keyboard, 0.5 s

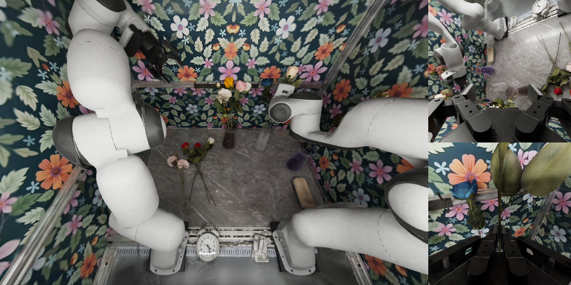R 350 499 672, 36 44 82, 92 -3 -39, 5. L -158 312 583, 64 70 -30, -74 68 0, 85. Camera 916, 0 79 61, 100 0 0

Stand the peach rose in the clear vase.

R> d6 f59 w7 k3 j2 x5
